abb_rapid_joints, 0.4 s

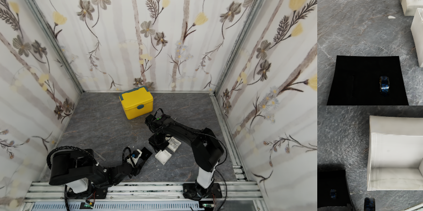R joints 43 102 76 -68 -14 84, 192 -61 84, -22 13 -97, -65 -76 5, 8. L joints -72 96 8 57 -30 -16, 167 36 20, 68 -57 -46, -64 -77 -1, 59. Camera -130 -58 888, 64 -1 -77, -1 -100 1
T_ROB_R: MoveAbsJ [43.3,101.7,76.4,-68.0,-14.0,83.6], vmax, fine, tool0;
T_ROB_R: g_MoveTo 7.5;
T_ROB_L: MoveAbsJ [-72.0,96.4,8.5,56.6,-30.3,-16.3], vmax, fine, tool0;
T_ROB_L: g_MoveTo 58.6;

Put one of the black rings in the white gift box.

T_ROB_R: MoveAbsJ [40.5,92.1,68.2,-68.3,-11.7,78.7], vmax, fine, tool0;
T_ROB_R: g_MoveTo 2.5;
T_ROB_L: MoveAbsJ [-72.0,96.6,8.0,54.9,-30.0,-16.6], vmax, fine, tool0;
T_ROB_L: g_MoveTo 52.5;
